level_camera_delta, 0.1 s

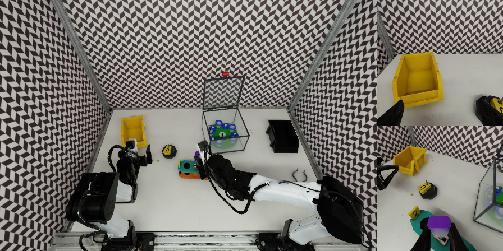R 34 701 403, -49 41 77, 84 -1 54, 21. L -242 757 490, 1 16 99, 100 -1 -1, 94. Camera 886, -1 77 63, 100 1 0

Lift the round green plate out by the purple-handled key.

R507499505500533501483 L500500500
